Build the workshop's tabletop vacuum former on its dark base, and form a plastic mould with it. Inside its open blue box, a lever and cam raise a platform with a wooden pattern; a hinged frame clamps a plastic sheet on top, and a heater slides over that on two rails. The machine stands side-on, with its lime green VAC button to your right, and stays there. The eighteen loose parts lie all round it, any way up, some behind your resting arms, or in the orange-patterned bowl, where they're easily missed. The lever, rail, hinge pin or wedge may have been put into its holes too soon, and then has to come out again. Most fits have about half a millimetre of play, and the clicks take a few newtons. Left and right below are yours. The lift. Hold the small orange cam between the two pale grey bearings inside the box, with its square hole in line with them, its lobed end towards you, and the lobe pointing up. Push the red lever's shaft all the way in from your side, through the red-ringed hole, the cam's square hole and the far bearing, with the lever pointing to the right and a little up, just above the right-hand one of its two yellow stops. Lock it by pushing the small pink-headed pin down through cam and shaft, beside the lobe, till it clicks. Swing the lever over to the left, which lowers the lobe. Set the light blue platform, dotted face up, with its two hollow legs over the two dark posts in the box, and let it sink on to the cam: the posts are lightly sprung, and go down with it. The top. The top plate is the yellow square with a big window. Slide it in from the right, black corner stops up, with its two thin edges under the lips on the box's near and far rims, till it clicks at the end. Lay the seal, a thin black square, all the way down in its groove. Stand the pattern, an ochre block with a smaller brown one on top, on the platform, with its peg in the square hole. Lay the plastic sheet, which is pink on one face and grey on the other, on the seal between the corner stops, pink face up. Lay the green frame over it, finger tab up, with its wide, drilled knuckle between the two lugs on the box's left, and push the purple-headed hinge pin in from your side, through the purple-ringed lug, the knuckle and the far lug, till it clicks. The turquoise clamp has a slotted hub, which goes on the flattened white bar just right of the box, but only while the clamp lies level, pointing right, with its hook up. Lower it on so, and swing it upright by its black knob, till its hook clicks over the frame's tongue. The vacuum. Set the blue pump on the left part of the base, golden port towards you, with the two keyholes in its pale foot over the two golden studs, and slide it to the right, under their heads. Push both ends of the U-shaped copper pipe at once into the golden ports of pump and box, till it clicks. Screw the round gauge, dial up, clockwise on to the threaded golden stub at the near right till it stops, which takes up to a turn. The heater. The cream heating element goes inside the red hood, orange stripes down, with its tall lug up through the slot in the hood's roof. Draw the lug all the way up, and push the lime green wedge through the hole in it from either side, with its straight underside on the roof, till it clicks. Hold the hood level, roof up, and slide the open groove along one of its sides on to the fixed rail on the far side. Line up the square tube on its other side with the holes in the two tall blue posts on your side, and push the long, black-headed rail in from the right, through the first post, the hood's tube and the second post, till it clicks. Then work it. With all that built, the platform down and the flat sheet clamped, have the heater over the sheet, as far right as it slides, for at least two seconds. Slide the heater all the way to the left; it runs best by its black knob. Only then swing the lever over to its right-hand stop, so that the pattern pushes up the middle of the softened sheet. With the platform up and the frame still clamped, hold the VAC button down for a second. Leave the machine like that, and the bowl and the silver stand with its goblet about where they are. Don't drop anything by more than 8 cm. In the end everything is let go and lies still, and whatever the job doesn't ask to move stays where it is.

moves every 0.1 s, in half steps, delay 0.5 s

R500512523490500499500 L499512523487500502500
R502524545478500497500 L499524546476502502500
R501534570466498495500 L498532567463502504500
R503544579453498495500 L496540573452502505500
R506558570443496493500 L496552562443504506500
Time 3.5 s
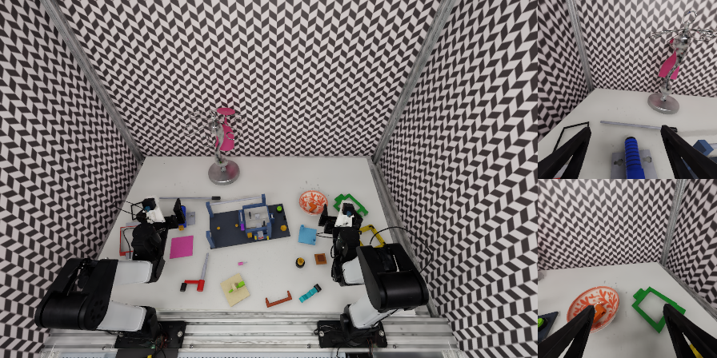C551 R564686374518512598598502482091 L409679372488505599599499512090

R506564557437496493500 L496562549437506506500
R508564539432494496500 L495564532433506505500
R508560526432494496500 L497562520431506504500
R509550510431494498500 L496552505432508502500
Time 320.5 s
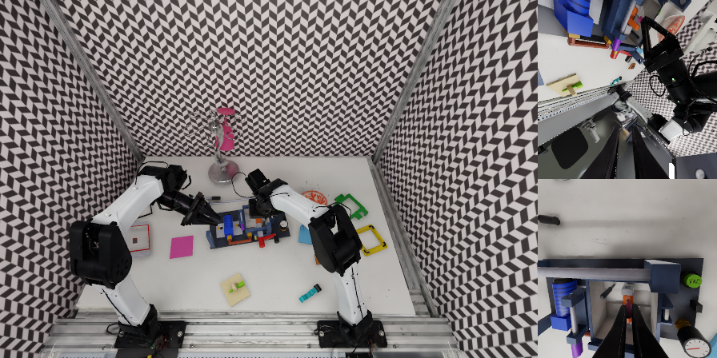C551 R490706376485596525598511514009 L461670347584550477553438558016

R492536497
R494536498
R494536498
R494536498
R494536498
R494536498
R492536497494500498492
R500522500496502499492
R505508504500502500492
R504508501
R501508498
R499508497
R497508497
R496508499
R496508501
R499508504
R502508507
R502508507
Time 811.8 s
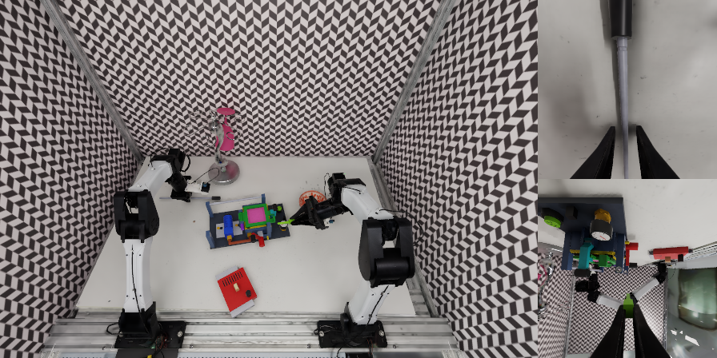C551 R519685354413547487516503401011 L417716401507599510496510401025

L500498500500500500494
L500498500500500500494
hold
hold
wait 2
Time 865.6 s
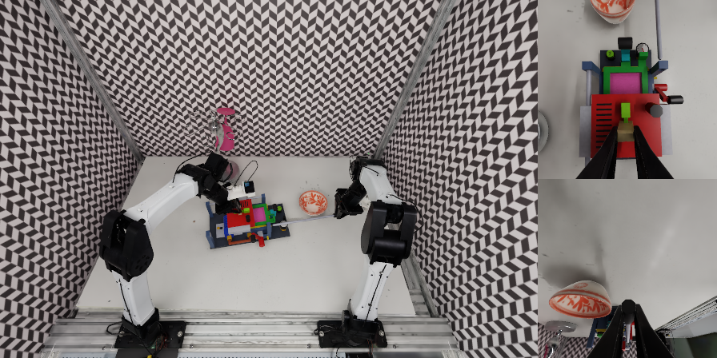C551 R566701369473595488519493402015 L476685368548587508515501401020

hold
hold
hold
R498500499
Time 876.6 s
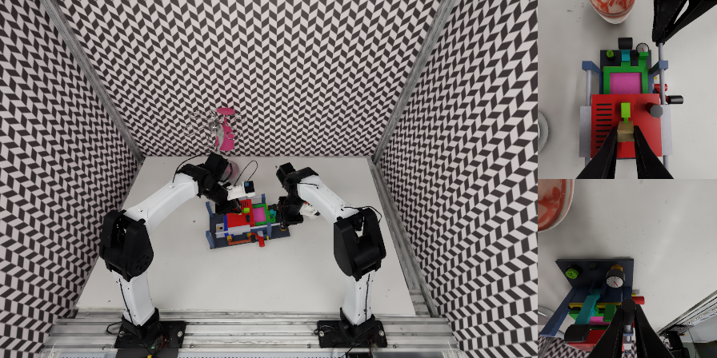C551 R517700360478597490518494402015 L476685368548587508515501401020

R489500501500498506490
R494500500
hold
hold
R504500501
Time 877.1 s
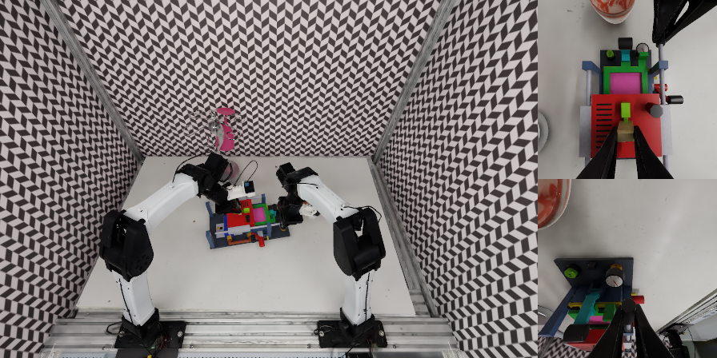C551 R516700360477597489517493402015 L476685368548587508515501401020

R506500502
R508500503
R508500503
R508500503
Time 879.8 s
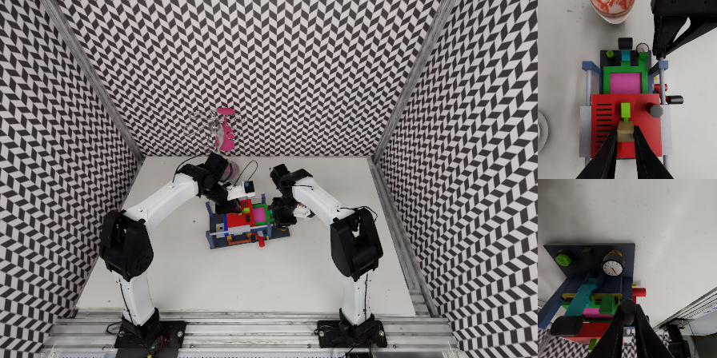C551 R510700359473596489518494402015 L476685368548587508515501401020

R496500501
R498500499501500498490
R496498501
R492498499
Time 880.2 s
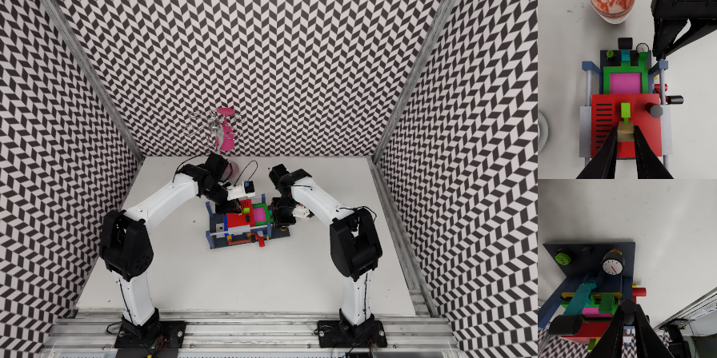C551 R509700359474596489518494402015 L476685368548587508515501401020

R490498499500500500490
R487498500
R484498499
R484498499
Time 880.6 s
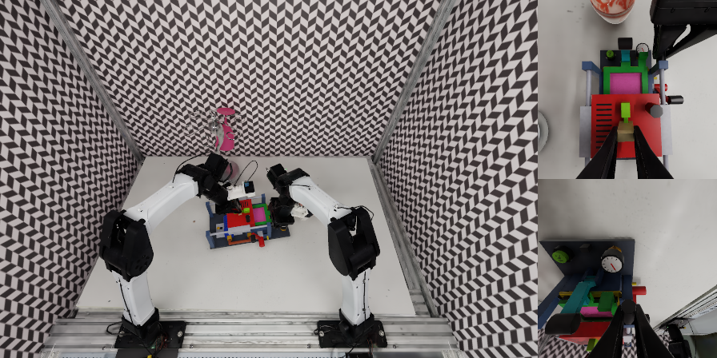C551 R508700359474596488518493402015 L476685368548587508515501401020

R485498499
R485498499
R485498499
R485498499
R485498499
R485498499
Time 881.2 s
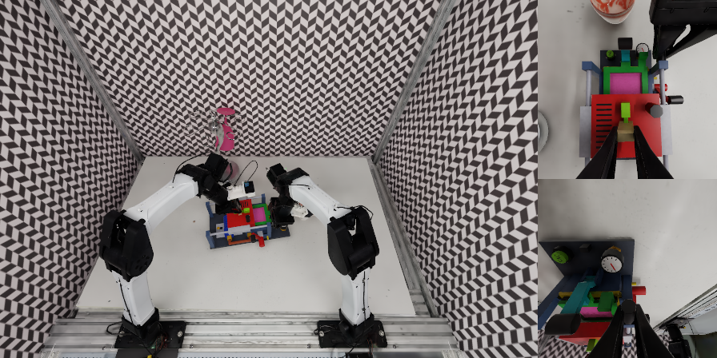C551 R508700359474596488518492402015 L476685368548587508515501401020

R485498499
R484498499
R485498499
R484498499
R485498499
R485498499
R491500501
R497500501
R499500502501500498490
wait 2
R499500502501500498514 L500502500500500500514
R499500502501500498508 L500502500500500500510
R499500502501500498506 L500502500500500500507
R523508501501504490500 L499500489
R535512503498506487500 L499500491
R534512501498506487500 L499500491
R530512500498504489500 L499500491
R523510500499504489500 L499500491
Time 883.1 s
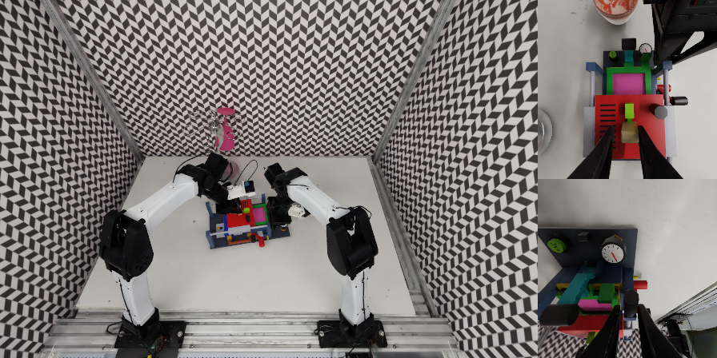C551 R504699358470595488520494402024 L476686369548587510515503401030

R518510498498502493500 L499500491
R511508498 L499500491
R506504496 L501500492
R499502496 L500500494
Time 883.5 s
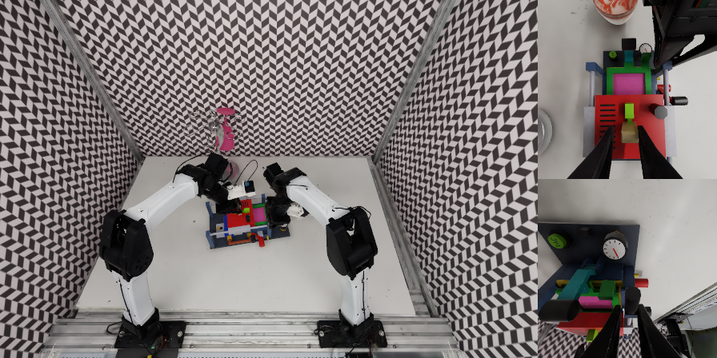C551 R504698359470595488520494402023 L476686369548587510515503401030

R498500495 L502498494
R496498494 L501498496
R495498496
R495498496
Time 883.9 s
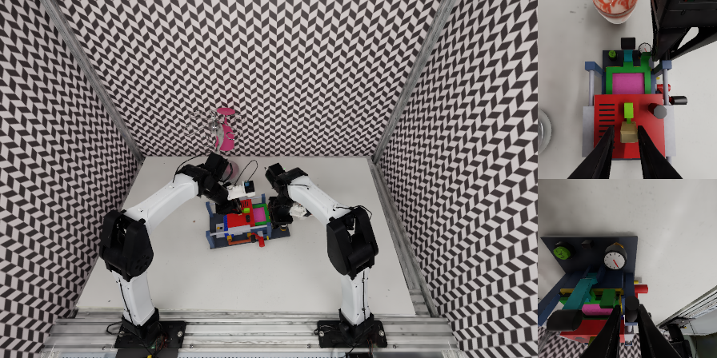C551 R507700359474596489518494402023 L476686369548587510515503401030

hold
hold
R504486499 L504482499498498499500
R513470500 L505464498498496499500
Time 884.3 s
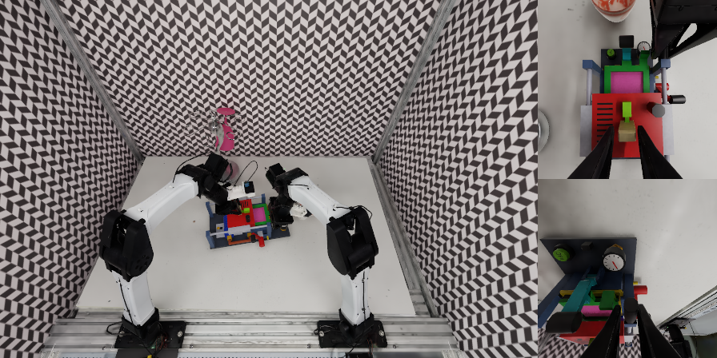C551 R507700359474596488518493402023 L476686368548588509515502401030

R521454501506494500500 L506456500500480500500
R530438506514486503500 L505454504503464499500
R534438505527474503505 L504460501503452499500
R537436504535466503505 L504454501506446500500
R535442502541458503506 L504452506508442501500
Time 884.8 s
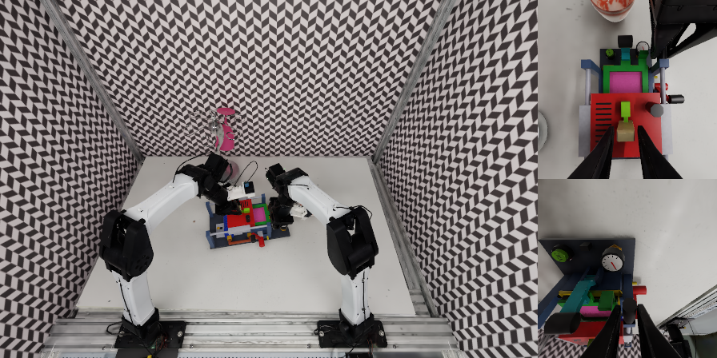C551 R508700358475596487518492402023 L476686368547588508515501401030

R534456505542456500500 L507454504506440500500
R535466510545454498505 L507460504506438500500
R533470514546454497500 L504464508508436501500
R535466516548454495500 L502468507510434501500
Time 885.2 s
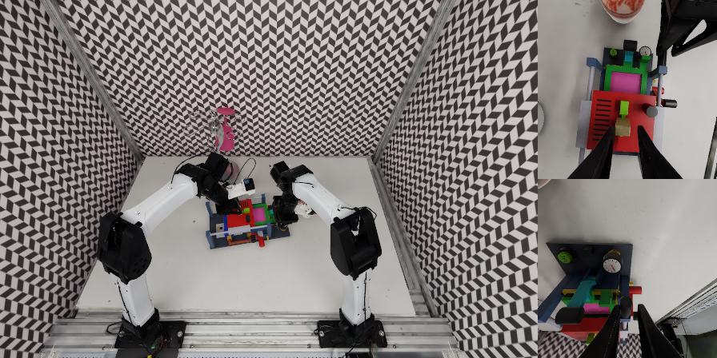C551 R512696358476596488524494403025 L476683367546588512529498404030

R531464519550454496500 L502466507511434499500
R532464517551454494500 L502466505513434500500
R532466517551454492500 L502468507513432498500
R532466517550456490500 L501470504513432498500
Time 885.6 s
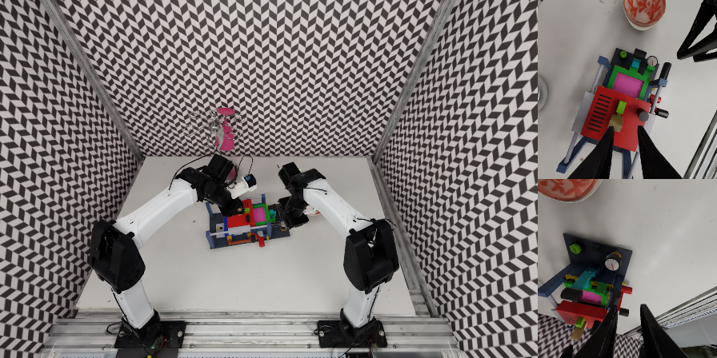C551 R517692355477597496543506410031 L478679365540589521551497414030

R531468519551456488500 L499474504513432498500
R531468519551456486500 L498476506513432498500
R531470519552456484500 L497478503513432500500
R531468519552458484500 L495484502511432499500
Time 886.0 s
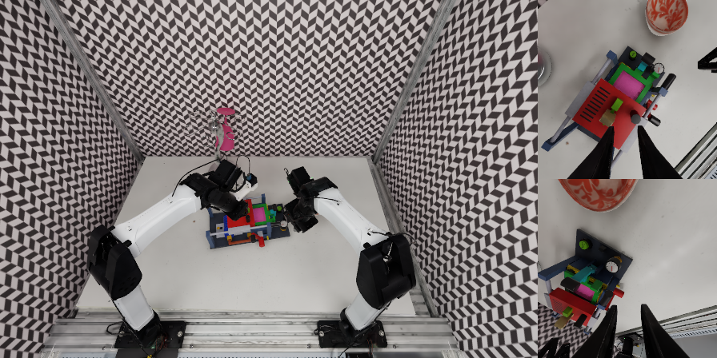C551 R522690354479598506561518423032 L480678362532590529572497431030

R531468521551458481500 L494488504510432501500
R531468521551458480500 L497494509510432501500
R531470519551460480500 L496500511509432503500
R532472517550460477500 L492504510511432504500
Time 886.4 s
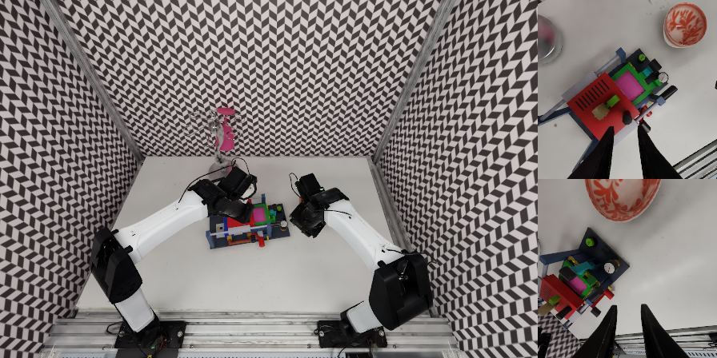C551 R527689352482597518577525441032 L483678360522590537588498452030

R531470519551462475500 L490504511511432504500
R531470521551462473500 L488508511511444504500
R531472521551462473500 L490512511513454505500
R529470520550466473500 L490504511513470505500
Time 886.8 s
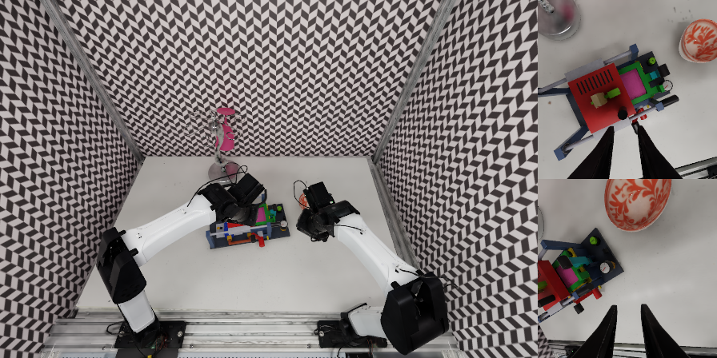C551 R532689351486594529589525462032 L484678357511591541598499478030

R524470523546470476500 L492496512513480505500
R519468525541474478500 L491490514513486506500
R512466527534482486500 L491490514513490506500
R512466527532486488500 L491490514513492506500
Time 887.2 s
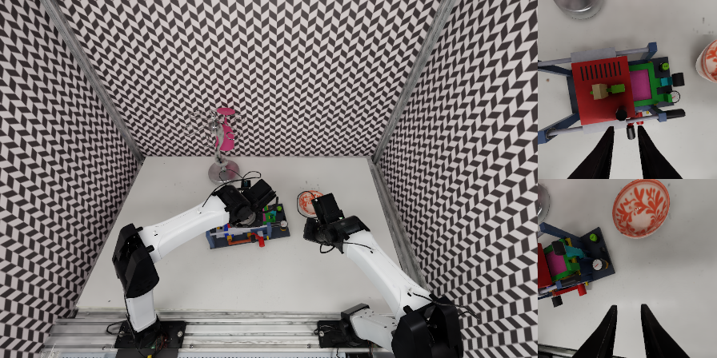C551 R537690348490591541597519484032 L485682356499591541600499504030

R511468525532486488500 L493488514513494506500
R514472520532486486500 L494490513511496506500
R514470520535484484500 L496492511507496504500
R509468522531488489500 L499492508505498504500
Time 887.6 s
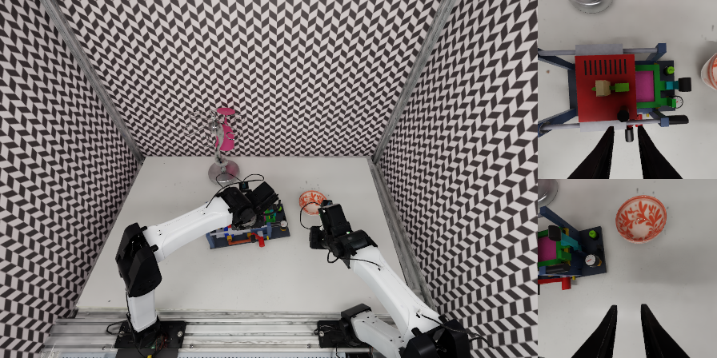C551 R541691347493586551600508500032 L484683356496591541599499512030

R504464527527494495500 L501494504
R501464528524498498500
R499466527521500501500
R498466525521500501500
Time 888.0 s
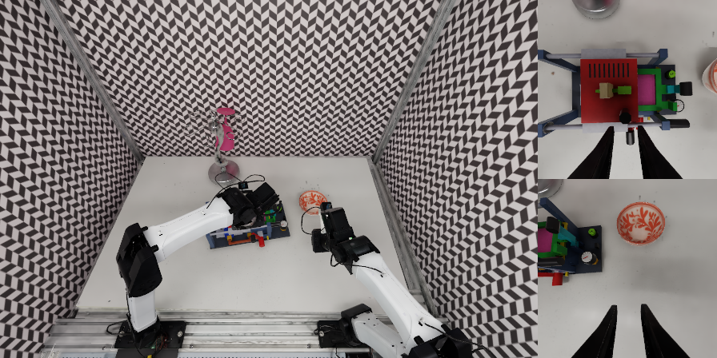C551 R543692346495583555600501508032 L484683357493589544599500515030

R498468525520500503500
R497470520518500502500
R497478516512500502500
R499488508506500502500
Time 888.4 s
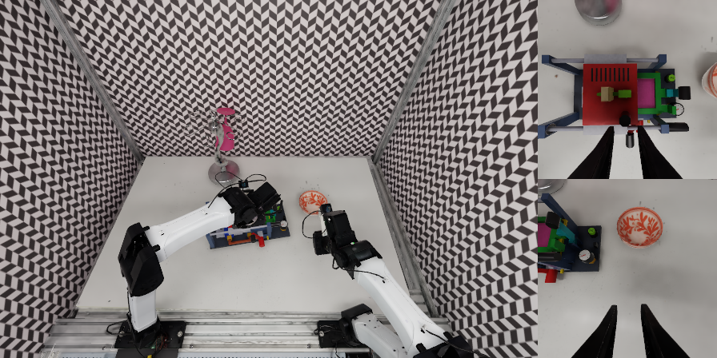C551 R544691346496581558599496512032 L484682358492588546599501516030

R499496504
hold
hold
hold
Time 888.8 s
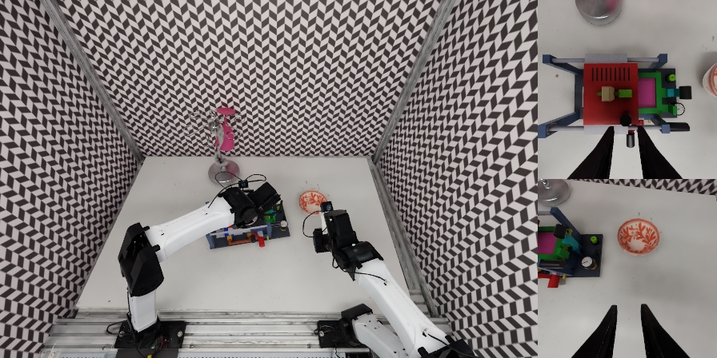C551 R544688348496577564599496512032 L484682358491588546599502516030

hold
L498510506
L494518511
L493528514
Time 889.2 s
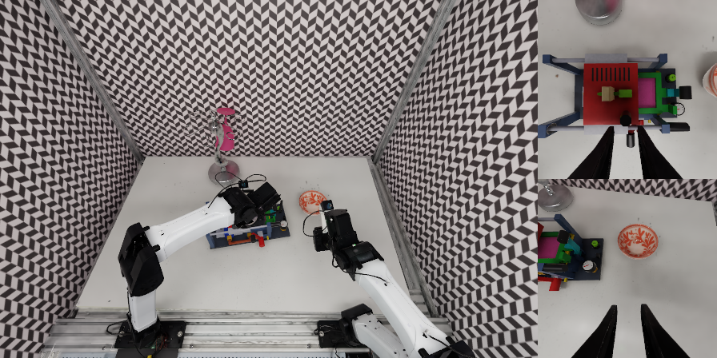C551 R544687349496576565599496511032 L484682358491588546599502515030

L493538514
L492544516
L494544519
L495538515
L503530510
L509522503
L508518503
L509514503
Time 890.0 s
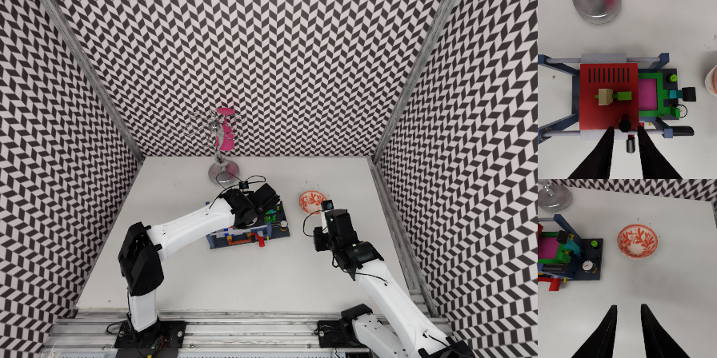C551 R544687349496576565599496511032 L483685359492588547599502515030

L513508506
L516504508
L519504506
L518506502
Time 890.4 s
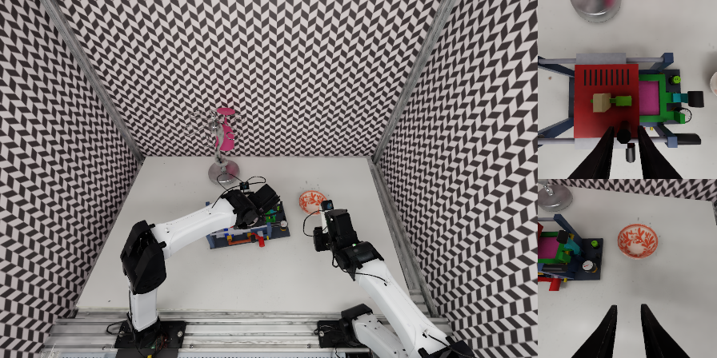C551 R544687349496576565599496511032 L484688361491588546599502515030

L515506501
L511506499
L507506498
L505508498
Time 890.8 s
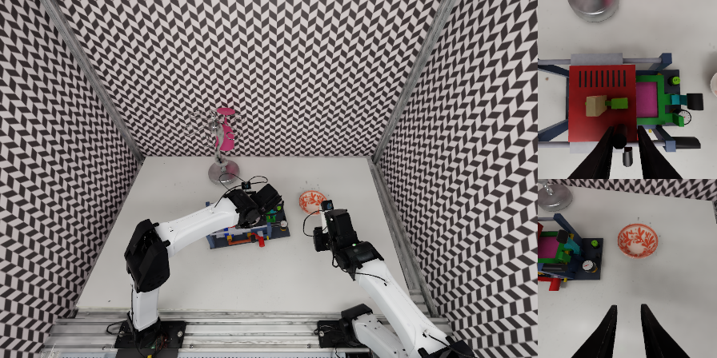C551 R544687349496576565599496512032 L485688362491588546599502515030

L505508498
L505508498
L505506498
L505506498
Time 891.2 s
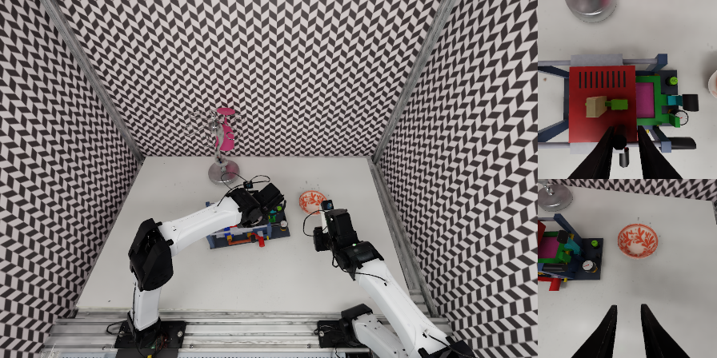C551 R544687349496576565599496512032 L486688362491588546599503515030

L504506499
L503504499
hold
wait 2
L516500503
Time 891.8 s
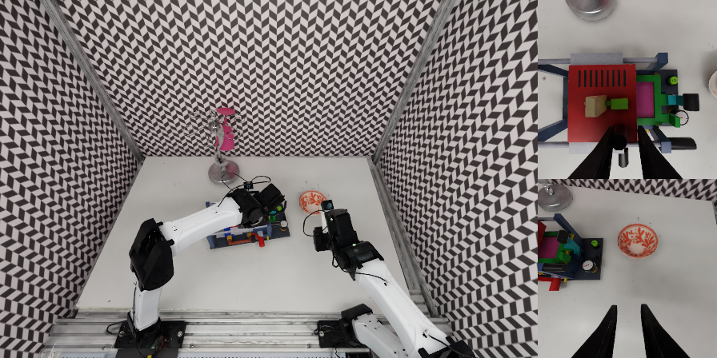C551 R544687349496576565599496512032 L487689362491588546599503515030

L528500503
L540500505
L540498505
L523496501
L515494501
L511494499
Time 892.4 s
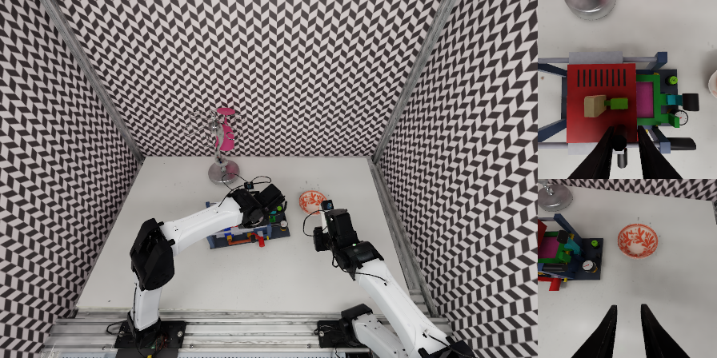C551 R544687349496576565599496512032 L488689362491588546599502515030

L513494500
L513496500
L508496501
L506496500
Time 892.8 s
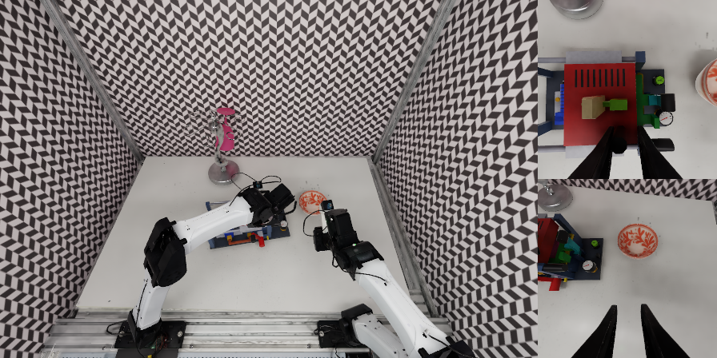C551 R544687349496576565599496512032 L495690363493588546599500515030

L506496500
L506496500
L502496501
L500496500
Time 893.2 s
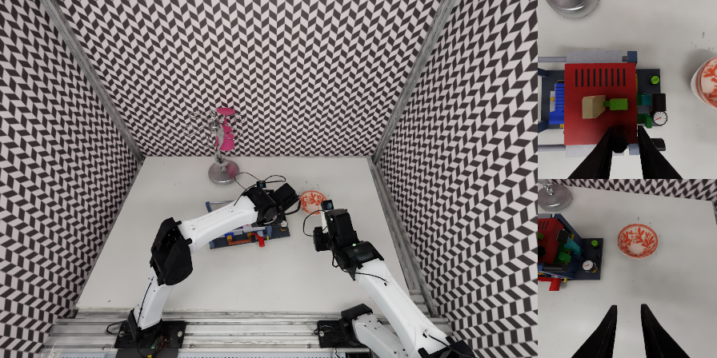C551 R544687349496576565599496512032 L498690364493589546599500515030

L500496500
L500496500
L500496500
L500496500
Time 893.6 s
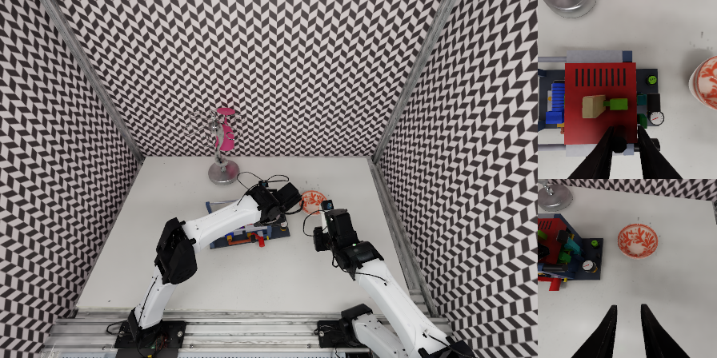C551 R544687349496576565599496512032 L499690364492589545599501515030

L500496500
L500496500
L500496500
L500496500
L499496502
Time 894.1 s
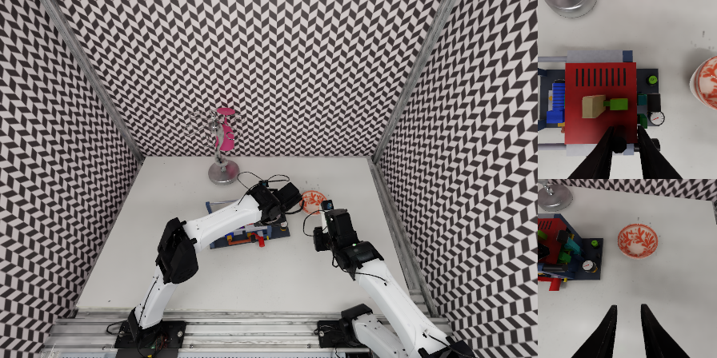C551 R544687349496576565599496512032 L499690364491589545599502515030

L499496502
L499496502
L492496504
L486496504
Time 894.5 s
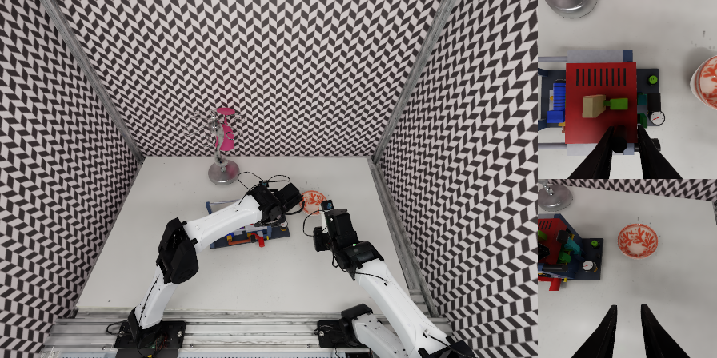C551 R544687349496576565599496512032 L499690364491589545599502515030

L482496502
L478496503
L478492501
L478494501
L478494501
L478494501
L478494501
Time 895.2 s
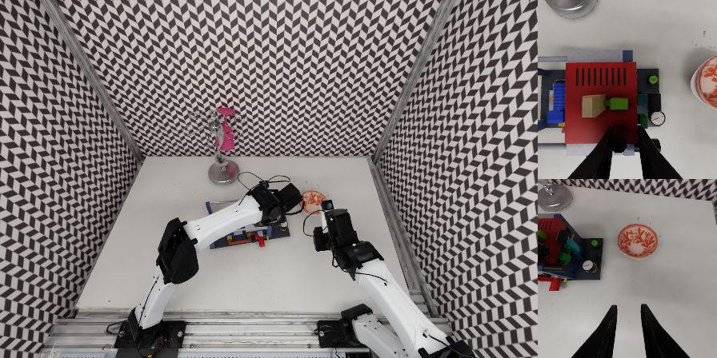C551 R544687349496576565599496512032 L499690364491589546599502515030

L478494501
L483494500
L489494501
L491494501
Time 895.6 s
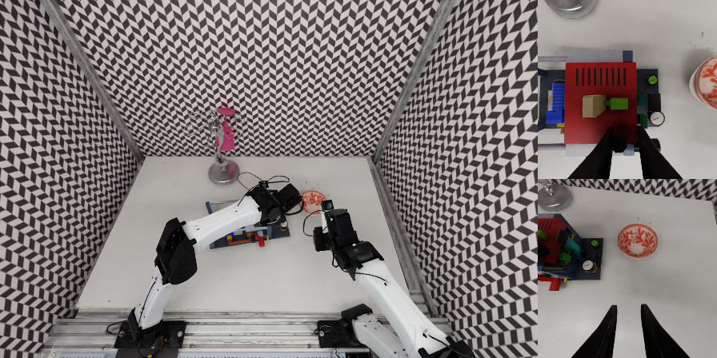C551 R544687349496576565599496512032 L499690364492588546599501515030

L494494500
L498496499
hold
hold
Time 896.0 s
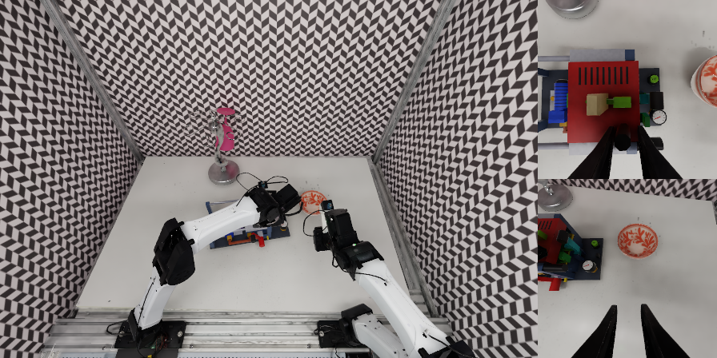C551 R544687349496576565599496512032 L498690363492588546599502515030

hold
hold
hold
hold
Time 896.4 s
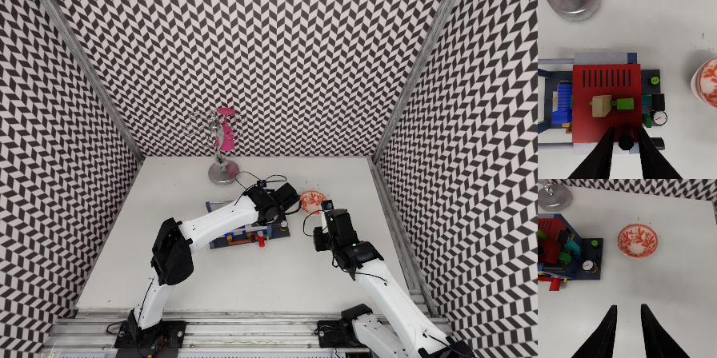C551 R544687349496576565599496512032 L498689364492588546599502515030

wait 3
L496500501
L492500499
L488500498
L484500499
L473498497
L465498497
L456498498
L454498497
L458500498
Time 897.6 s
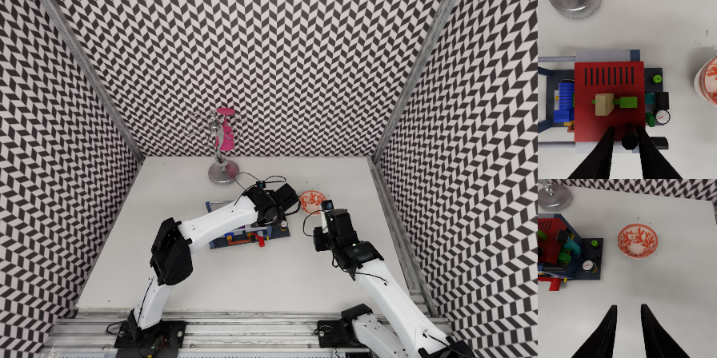C551 R544687349496576565599496512032 L496689363491589545599503515030

L460500499
L460502499
L458502498
L458504498
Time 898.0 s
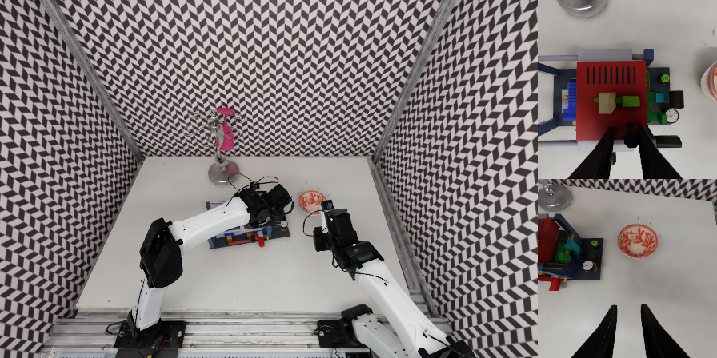C551 R544687349496576565599496512032 L491689362491589545599502515030

L458504498
L459504497
L459504497
L459504497
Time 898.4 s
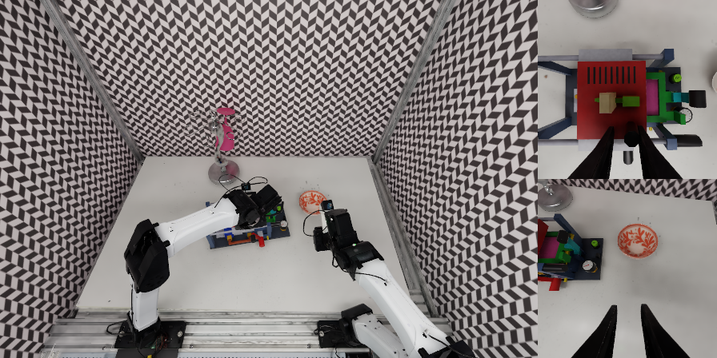C551 R544687349496576565599496512032 L484689360491589545599502515030

L461504497
L472504501
L477504500
L478506501
